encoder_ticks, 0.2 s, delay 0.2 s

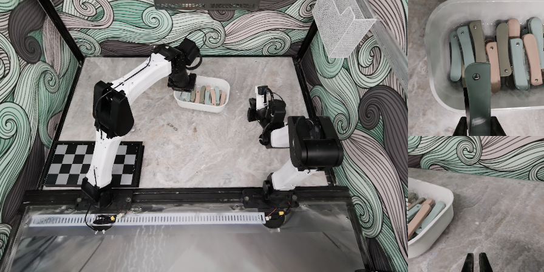R joints 0 90 20 51 -14 -4, 383 -263 104, 92 24 -32, 25 -97 -1, 6. L joints -36 131 124 -66 -4 -24, 421 11 130, 28 -12 -95, -21 -98 6, 22. Camera -174 -45 847, 47 -2 -88, -1 -100 1
2046,3074,2271,2632,1892,2002,6,1642,3535,3461,1292,2004,1776,22

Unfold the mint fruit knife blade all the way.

2080,2899,2441,2116,1765,1987,6,1641,3342,3163,1424,2150,2293,0
